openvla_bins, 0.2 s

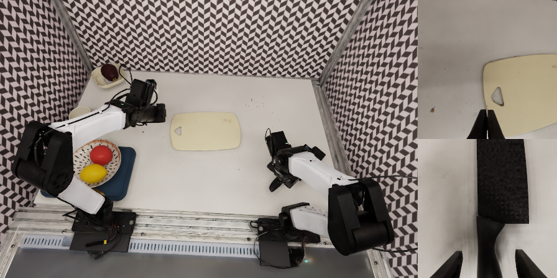R 282 130 890, 31 29 90, 62 66 -42, 56. L -181 -96 908, 23 -9 97, 97 0 -23, 0. Camera 844, 3 -55 -84

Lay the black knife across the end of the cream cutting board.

128 131 132 128 128 128 166 128 128 128 128 128 128 0
